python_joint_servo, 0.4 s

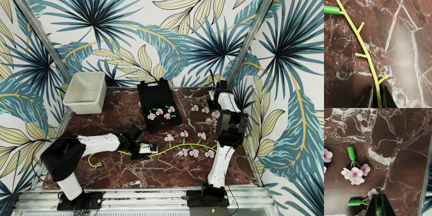R joints -14 126 105 -45 4 -23, 507 -435 67, 35 -15 -92, 12 -97 21, 9. L joints -44 103 54 -18 25 47, 215 -5 15, -7 -55 -84, -99 10 1, 16. Camera -99 -74 880, 60 -2 -80, -2 -100 1
right.servo_j([-0.240, 2.205, 1.829, -0.783, 0.062, -0.406])
right.gripper.move(0.009)
left.servo_j([-0.771, 1.800, 0.935, -0.315, 0.441, 0.814])
left.gripper.move(0.016)

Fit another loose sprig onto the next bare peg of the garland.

right.servo_j([-0.190, 2.027, 1.668, -0.826, -0.006, -0.452])
right.gripper.move(0.003)
left.servo_j([-0.786, 1.746, 0.849, -0.220, 0.376, 0.663])
left.gripper.move(0.014)
